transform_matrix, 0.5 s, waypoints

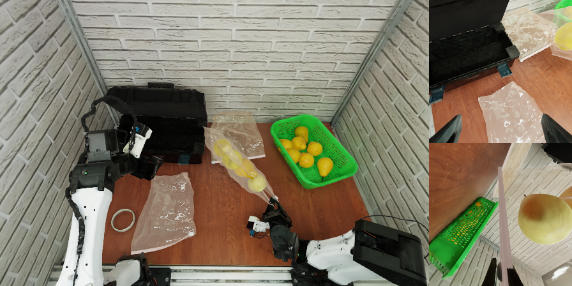R 237 -159 121, 99 -4 -12, 12 61 78, 10. L 298 272 302, 68 -32 -66, -43 -90 0, 87. Camera -120 64 895, 63 0 -78, 0 -100 1
right matrix: -0.048 0.119 0.992 0.237 0.791 0.611 -0.035 -0.159 -0.610 0.783 -0.123 0.121; gripper: 0.010
left matrix: 0.594 -0.427 0.682 0.298 -0.279 -0.904 -0.323 0.272 0.754 0.002 -0.657 0.302; gripper: 0.087

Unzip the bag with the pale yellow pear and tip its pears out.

right matrix: -0.030 0.117 0.993 0.237 0.810 0.585 -0.044 -0.154 -0.586 0.803 -0.113 0.126; gripper: 0.000
left matrix: 0.596 -0.422 0.683 0.298 -0.276 -0.906 -0.319 0.272 0.754 0.001 -0.657 0.301; gripper: 0.088
